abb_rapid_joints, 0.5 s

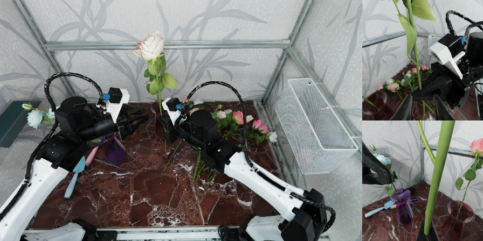R joints 43 76 68 2 -7 -1, 315 16 370, 63 76 -11, 77 -64 -1, 1. L joints -24 67 76 -17 37 3, 281 60 430, 45 -88 -11, -89 -46 2, 30. Camera -114 -51 882, 63 -1 -78, -2 -100 0
T_ROB_R: MoveAbsJ [43.2,76.2,68.5,1.8,-7.1,-0.7], vmax, fine, tool0;
T_ROB_R: g_MoveTo 0.9;
T_ROB_L: MoveAbsJ [-24.3,67.3,76.4,-16.6,37.5,3.4], vmax, fine, tool0;
T_ROB_L: g_MoveTo 29.9;

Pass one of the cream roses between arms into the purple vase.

T_ROB_R: MoveAbsJ [43.2,76.2,68.5,1.7,-7.1,-0.7], vmax, fine, tool0;
T_ROB_R: g_MoveTo 0.0;
T_ROB_L: MoveAbsJ [-31.8,79.1,87.0,-17.0,28.6,0.3], vmax, fine, tool0;
T_ROB_L: g_MoveTo 30.4;
